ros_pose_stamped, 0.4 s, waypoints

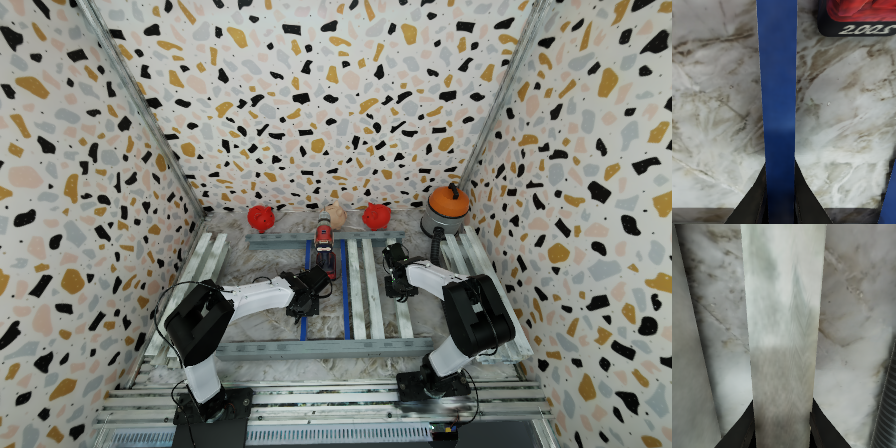R 285 -276 34, 24 -15 -96, -9 -99 13, 35. L 250 54 29, 24 -1 -97, -6 -100 -1, 16. Camera -144 -22 891, 67 -5 -74, -9 -100 -1
right_pose: {position: {x: 0.2847, y: -0.2759, z: 0.0344}, orientation: {x: 0.989, y: -0.037, z: 0.122, w: 0.071}}
right_gripper: {position: 0.0348}
left_pose: {position: {x: 0.2501, y: 0.0536, z: 0.0290}, orientation: {x: 0.992, y: -0.031, z: 0.123, w: 0.001}}
left_gripper: {position: 0.0160}

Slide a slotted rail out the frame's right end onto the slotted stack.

right_pose: {position: {x: 0.2864, y: -0.3254, z: 0.0362}, orientation: {x: 0.988, y: -0.012, z: 0.127, w: 0.084}}
right_gripper: {position: 0.0000}
left_pose: {position: {x: 0.2485, y: 0.0564, z: 0.0261}, orientation: {x: 0.992, y: -0.031, z: 0.122, w: -0.002}}
left_gripper: {position: 0.0000}
